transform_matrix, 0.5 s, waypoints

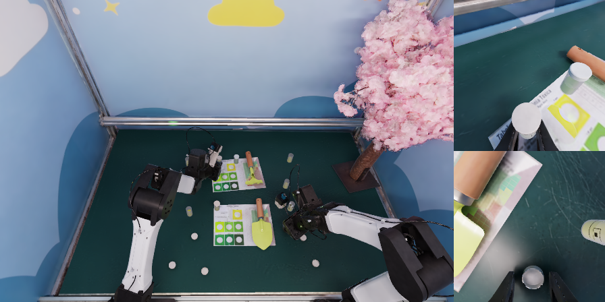R 265 -172 15, 28 21 -94, 59 -81 0, 37. L 546 89 19, 74 -48 -48, -54 -84 1, 19. Camera -129 64 895, 65 -1 -76, 0 -100 1
right matrix: 0.758 0.589 0.280 0.265 0.552 -0.808 0.207 -0.172 0.348 -0.003 -0.937 0.015; gripper: 0.037
left matrix: 0.408 -0.538 0.737 0.546 -0.254 -0.843 -0.475 0.089 0.877 0.007 -0.481 0.019; gripper: 0.019

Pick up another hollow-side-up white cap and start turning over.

right matrix: 0.758 0.589 0.280 0.265 0.552 -0.808 0.207 -0.172 0.348 -0.002 -0.938 0.015; gripper: 0.038
left matrix: 0.343 -0.568 0.748 0.554 -0.230 -0.823 -0.520 0.077 0.911 0.006 -0.412 0.021; gripper: 0.005
